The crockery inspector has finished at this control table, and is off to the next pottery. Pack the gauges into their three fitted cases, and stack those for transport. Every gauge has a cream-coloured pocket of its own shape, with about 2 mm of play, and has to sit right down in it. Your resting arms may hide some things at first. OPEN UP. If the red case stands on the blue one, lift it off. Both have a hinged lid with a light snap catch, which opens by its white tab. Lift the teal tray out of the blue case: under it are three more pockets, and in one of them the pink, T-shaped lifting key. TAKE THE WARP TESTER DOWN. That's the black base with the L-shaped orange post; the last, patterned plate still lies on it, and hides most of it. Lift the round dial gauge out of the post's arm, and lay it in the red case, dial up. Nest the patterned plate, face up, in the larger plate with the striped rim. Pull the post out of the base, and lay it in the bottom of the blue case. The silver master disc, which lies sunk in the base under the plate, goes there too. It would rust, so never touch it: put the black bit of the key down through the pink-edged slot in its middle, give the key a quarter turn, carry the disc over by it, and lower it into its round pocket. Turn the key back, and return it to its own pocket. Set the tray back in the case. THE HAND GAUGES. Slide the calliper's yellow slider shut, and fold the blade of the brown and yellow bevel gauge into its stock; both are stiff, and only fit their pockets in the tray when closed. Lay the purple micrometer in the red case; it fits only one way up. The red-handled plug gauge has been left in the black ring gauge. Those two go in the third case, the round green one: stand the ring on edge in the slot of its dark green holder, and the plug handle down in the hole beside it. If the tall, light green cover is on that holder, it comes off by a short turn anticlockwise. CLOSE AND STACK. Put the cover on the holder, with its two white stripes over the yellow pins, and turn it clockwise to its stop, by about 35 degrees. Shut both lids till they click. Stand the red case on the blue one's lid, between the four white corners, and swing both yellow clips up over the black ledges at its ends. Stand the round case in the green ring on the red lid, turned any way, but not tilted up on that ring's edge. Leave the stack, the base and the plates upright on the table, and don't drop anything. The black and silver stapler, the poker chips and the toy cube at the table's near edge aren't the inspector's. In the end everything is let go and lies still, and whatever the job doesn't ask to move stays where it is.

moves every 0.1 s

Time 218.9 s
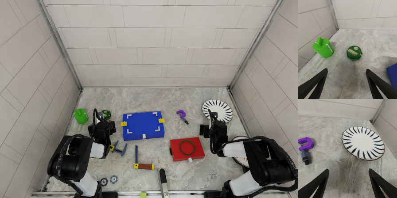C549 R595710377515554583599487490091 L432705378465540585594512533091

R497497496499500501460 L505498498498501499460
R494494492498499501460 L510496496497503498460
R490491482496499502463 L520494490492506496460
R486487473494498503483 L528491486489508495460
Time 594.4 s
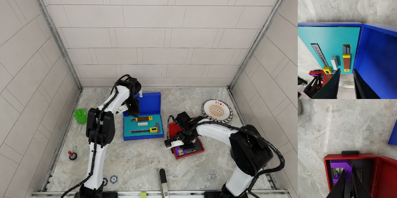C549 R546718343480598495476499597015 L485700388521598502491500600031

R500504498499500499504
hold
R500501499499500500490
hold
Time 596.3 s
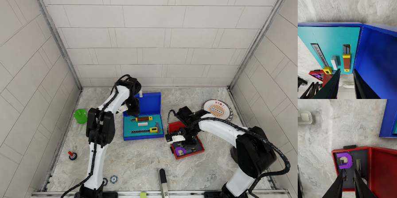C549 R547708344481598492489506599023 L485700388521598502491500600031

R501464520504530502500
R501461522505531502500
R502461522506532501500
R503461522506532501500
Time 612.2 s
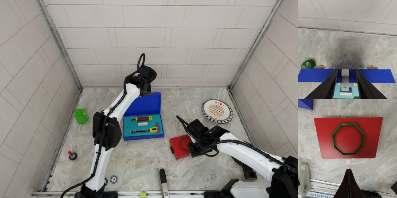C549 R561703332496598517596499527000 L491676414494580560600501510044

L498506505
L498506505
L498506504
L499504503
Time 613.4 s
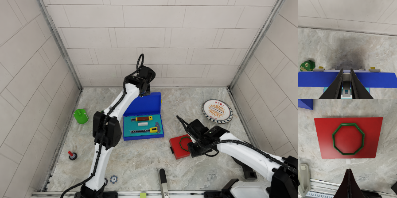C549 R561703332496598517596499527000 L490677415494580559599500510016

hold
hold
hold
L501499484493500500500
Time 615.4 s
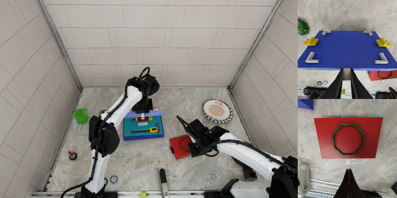C549 R561703332496598517596499527000 L494681376498599515599500510016

L507525459483500496500
L508529462483499497500
L508530465484500496500
L507526471487500496500
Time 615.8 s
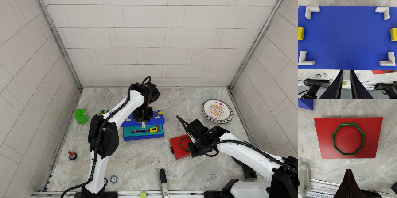C549 R561703332496598517596499527000 L495690365500600498600501510016

L506525475489500497495
L504522480491500498505
L504523482493500498500
L504525484495499499500
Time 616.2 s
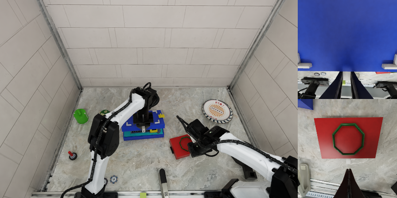C549 R561703332496598517596500527000 L495696361500600491600500510016

L505527491504499499500
L506528497511498499500
L506528502518498500500
L506525506523497500500
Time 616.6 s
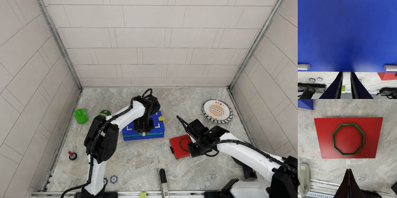C549 R561703332496598517596500527000 L495704358499600499600501510016

L505522504519498500500
L503518503514498500500
L502513502509499500500
L503509502506499499500
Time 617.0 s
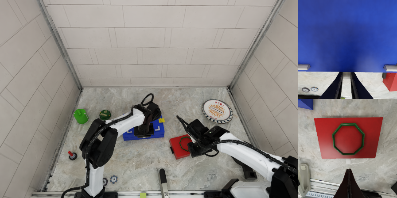C549 R561703332496598517596500527000 L496709357498600509599501510016

L502508501505499500500
L501508500505499500500
L501510498505499500500
L500512497505499500500
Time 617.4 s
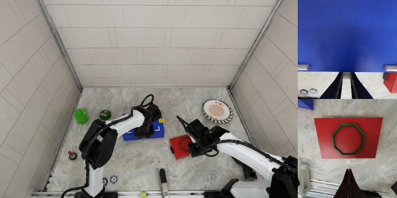C549 R561703332496598517596500527000 L496710357499599511599500510016

L499514495504500501500
L499514495
L499514495
L499514495
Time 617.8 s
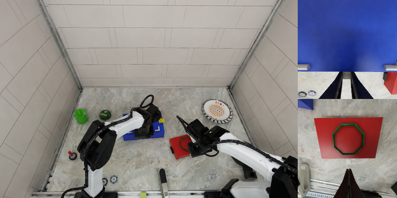C549 R561703332496598517596500527000 L496710357499599514599500510016

L499514495
L499514495
L499514495
L499514495
L499514495
L499514495
R512491497498498499500 L499514495500500501518
R524483494496496498500 L499514495500500501518
R530477492495495498500 L499512495500500502512
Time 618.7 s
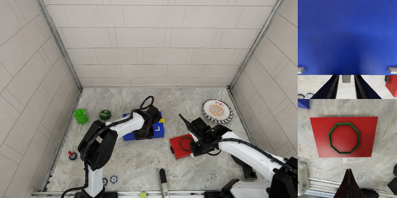C549 R565701333497599515596499526000 L496713356499599514600499510033

R534469492496494499500 L497496492499499503500
R535466491497494500500 L494481489497499504500
R536465493497495500500 L493474491498499503500
R533466493498495500500 L494468494
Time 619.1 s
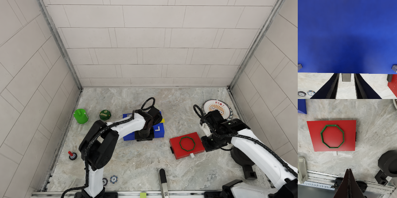C549 R577691334497599516597499526000 L496712355497599512600502509033

R528470496499497500500 L496465496
R524474499500499501500 L496463496
R514483497 L503463496504507498500
R505491495 L509464496507515496500
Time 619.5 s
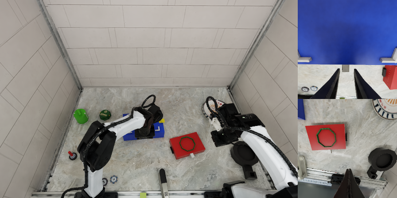C549 R585683336497598518597498523000 L497707355498599513600501507033

R499498492498497501500 L516467496509522495533
R498499493499497501500 L520469494510526494533
R498498494 L523476494510527493517
R498498494 L524482492510528493500
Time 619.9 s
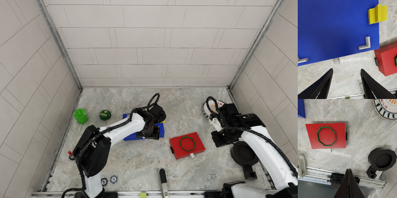C549 R585683336497598517597499525000 L503701353507598521599496484065

R498499495 L526488492510528493500
R498499496 L527490492511529492500
R499500498 L528493493512529491500
L529493494513529491500
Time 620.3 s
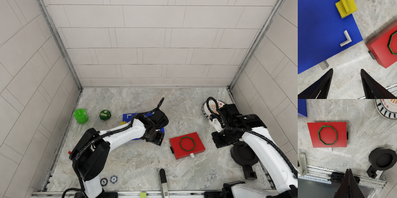C549 R584682335496598517596500526000 L510704350517595524591494459065

L530494495513529490500
L531495496513530489500
L530496496513530489500
L530497496513530489500
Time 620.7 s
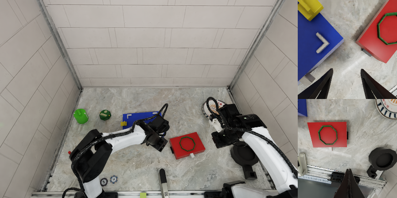C549 R584682335496599517596500526000 L516709347529592525576493436065

L531496495514531489500
L532497495514531489500
L531498494513531489500
L530499495512528490500
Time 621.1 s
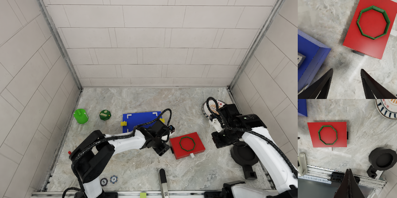C549 R584682335496599517596500526000 L523711345542587524556496417065

L525499496509523491500
L520501495507519493500
L516501494505516494500
L514500494504514495500
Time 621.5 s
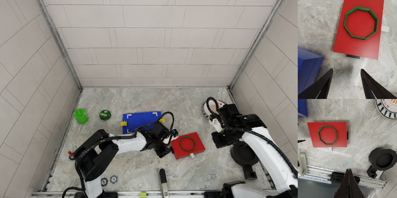C549 R584682335496599517596500526000 L527714344549585521542499409065

L513500494503512496500
L512501494503511496500
L511501494503511496500
L511502494502511497500
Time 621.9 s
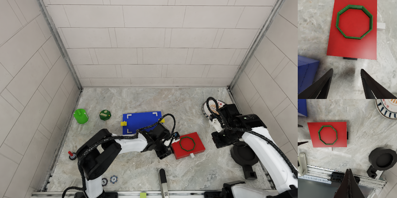C549 R584682335496599517596500526000 L529716342551584519534500406065

L509499495502509497500
L509496497501506497500
L508493498501505496500
L507493499501504496500
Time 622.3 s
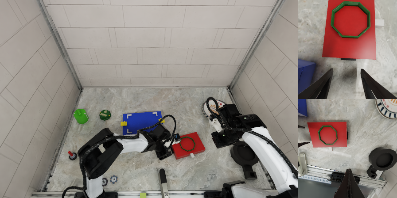C549 R584682335496599517596500526000 L529717342552584517531500405065

L507493499501504496500
L506493499501503497500
L505494499501503497500
L504495500
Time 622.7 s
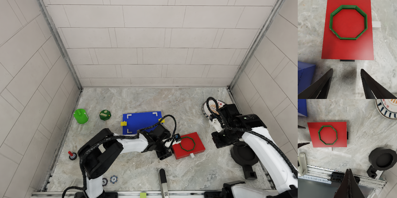C549 R584682335496599517596500526000 L530717341554583516529500404065

L503495500
L502496500
L501497501
L501497501
L500497501
L500497501
L500497501
L500497501
L500497501
L500497501
L500497501
L500497501
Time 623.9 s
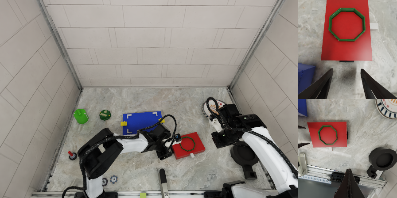C549 R584682335496599517596500526000 L531716341555582516527500404065

L500498501
hold
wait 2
L504503502
L508506504501499499500
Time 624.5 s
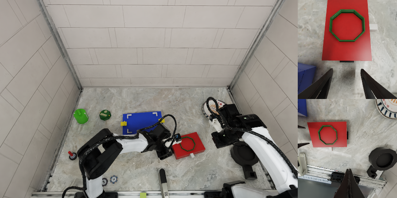C549 R584683335496599517596500526000 L531716341555582516527500404065

L510508505
L510509505
L508513504
L508515503
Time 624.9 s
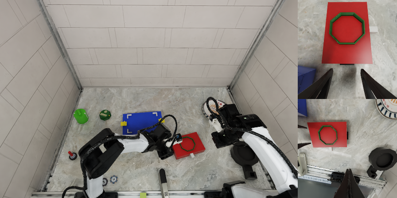C549 R584683335496599517596500526000 L533716342556581517527501404065

L508515503
L509516503499499502500
L508515504
L507512504
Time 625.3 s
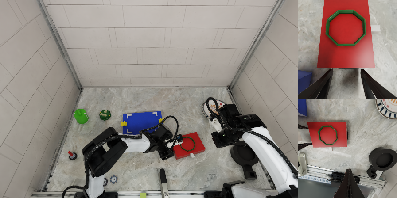C549 R584683335496599517596500526000 L534719342556581516526501403065

L504510503
L503509503
L503509503
L503509503
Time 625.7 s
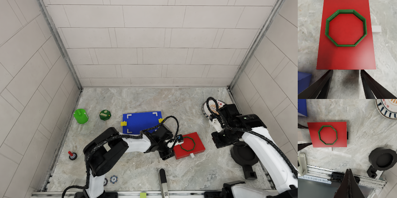C549 R584683335496599517596500526000 L535720342556581516526501404065

L502508502
L501505502
L500501502
L501500501
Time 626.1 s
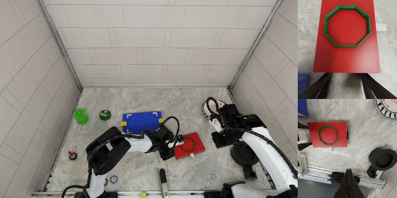C549 R584683335496599517596500526000 L535721343555582516528501404065

hold
hold
L500500501500500500464
L500500500500500500464
L500500500500500500481
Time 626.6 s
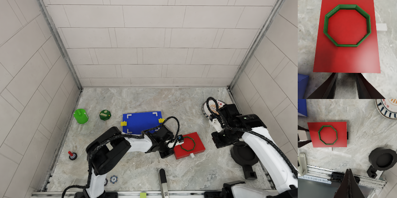C549 R584683335496599517596500526000 L535721343555582516528501404040

L500500500500500500491
L500500500500500500491
L500500500500500500491
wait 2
L498496500
L496492499499500501490
L490491498500500500490
L483490497501501499490
L475491494
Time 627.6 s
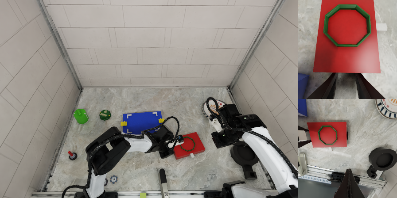C549 R584683335496599517596500526000 L534721342554582516528501404040

L469491490
L468491490
L471491492
L478491493
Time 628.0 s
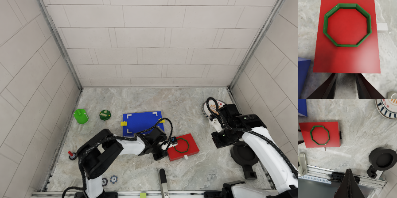C549 R584683335496599517596500526000 L525721340553583517529501404040

L482491494501502498490
L484491494501503498490
L484492494501503498490
L485492494501503498490
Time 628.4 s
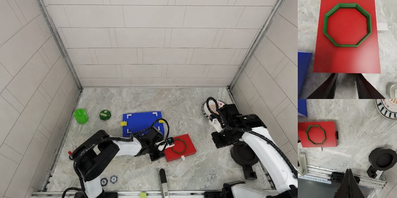C549 R584683335496599517596500526000 L522721339553583517529501404040

L488492495501503497490
L491495495500502497490
L492498496
L493500496500501498490
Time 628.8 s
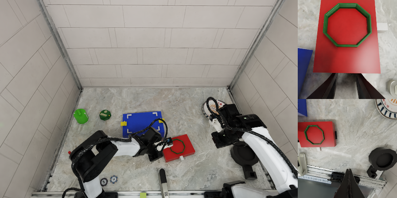C549 R584683335496599517596500526000 L520721339553583517529501404040

L493501496
L493501496
L493501496
L493501496
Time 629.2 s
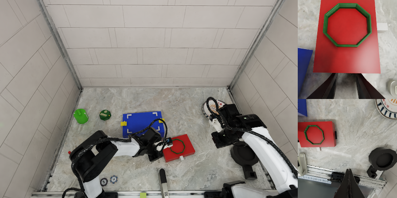C549 R584683335496599517596500526000 L520721339554583517529501404040

L493501496
L493501496
L493501496
L493500496
